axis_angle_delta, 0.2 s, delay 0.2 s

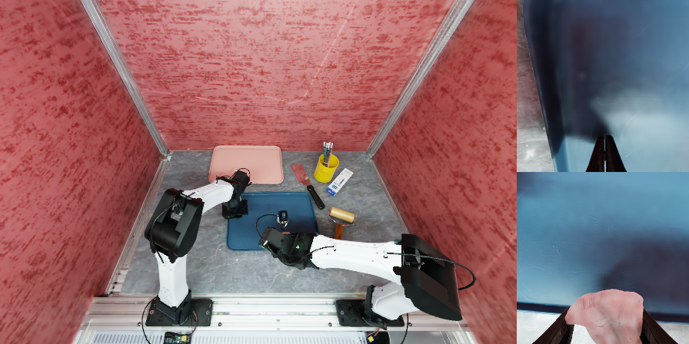R 217 -37 68, 54 3 -84, 11 -99 4, 52. L 339 141 16, 6 -6 -100, 7 -100 7, 0. Camera -52 59 797, 63 -1 -77, 0 -100 1

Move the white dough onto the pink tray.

right position: 0.1 0.4 1.0; rotation: 0.69 -0.65 -0.33 1.6; gripper: 3.0
left position: -0.7 0.2 -1.0; rotation: 0.37 0.93 0.00 1.6
